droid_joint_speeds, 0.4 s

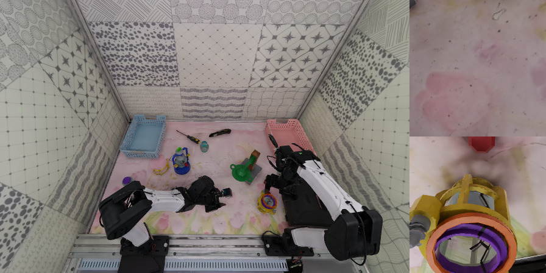R joints 9 77 62 -83 -8 28, 175 -255 136, -15 12 -98, -34 -94 -6, 79. L joints -55 90 34 12 16 24, 176 -30 56, 16 -74 -65, -99 -13 -9, 37. Camera -112 59 886, 63 0 -77, 1 -100 1

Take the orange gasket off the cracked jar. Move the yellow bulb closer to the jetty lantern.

[0.00, 0.02, 0.03, -0.01, 0.01, -0.02, 0.16, 0.25, -0.10, 0.34, -1.08, -0.15, 0.53, 0.51]
